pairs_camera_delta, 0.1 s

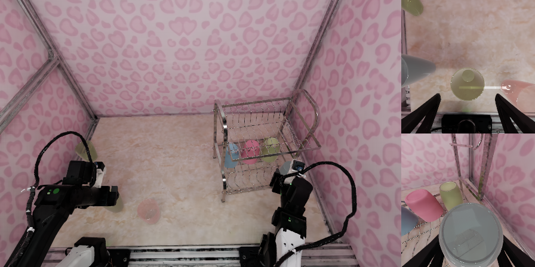R 335 157 792, 29 -45 85, 95 24 -20, 73. L -361 235 768, 1 29 96, 100 -2 -1, 93. Camera 875, -2 -64 -76

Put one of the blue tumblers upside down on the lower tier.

R: position x=-3 y=-35 z=+25 rotation rx=+4.2 ry=-2.5 rz=-6.7 grip=-40 | L: position x=+0 y=-9 z=+38 rotation rx=+2.4 ry=+0.2 rz=-0.2 grip=+1
